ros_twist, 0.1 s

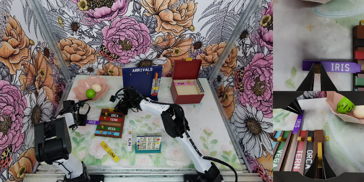R 420 179 33, 8 77 -63, 99 -10 0, 10. L 345 382 26, 47 -3 -88, -10 -100 -2, 11. Camera -140 58 887, 65 -2 -76, -1 -100 2

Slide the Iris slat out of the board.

right_twist: {linear: {x: 0.000, y: 0.000, z: 0.000}, angular: {x: 0.00, y: 0.00, z: 0.00}}
right_gripper: {position: 0.000}
left_twist: {linear: {x: 0.013, y: 0.077, z: 0.051}, angular: {x: -0.04, y: -0.03, z: 0.03}}
left_gripper: {position: 0.000}
